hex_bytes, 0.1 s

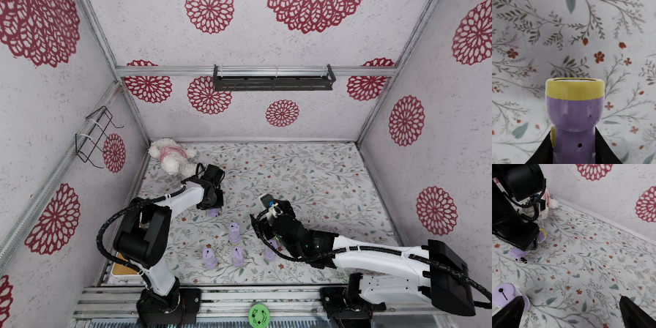R 62 680 366, -42 39 82, 85 -15 51, 93. L -137 825 474, 2 95 32, 99 -6 10, 35. Camera 888, 0 77 64, 100 0 0

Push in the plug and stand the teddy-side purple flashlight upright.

7FE7FE8057FE80C7FD0027F389B7A17BE7B279EFFF
